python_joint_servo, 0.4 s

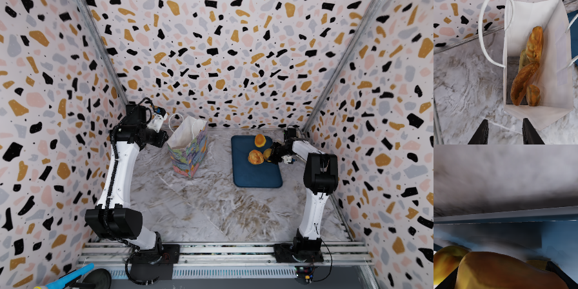R joints -4 127 93 -36 -23 111, 501 -271 37, 36 37 -85, -90 39 -21, 75. L joints 2 88 101 -63 15 20, 391 280 318, 64 -23 -73, -38 -93 -4, 34. Camera -133 64 896, 64 -2 -77, -1 -100 2
right.servo_j([-0.064, 2.208, 1.632, -0.625, -0.405, 1.933])
right.gripper.move(0.075)
left.servo_j([0.040, 1.538, 1.771, -1.095, 0.253, 0.350])
left.gripper.move(0.034)

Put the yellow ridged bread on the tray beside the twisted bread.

right.servo_j([-0.065, 2.212, 1.637, -0.663, -0.429, 1.943])
right.gripper.move(0.069)
left.gripper.move(0.035)
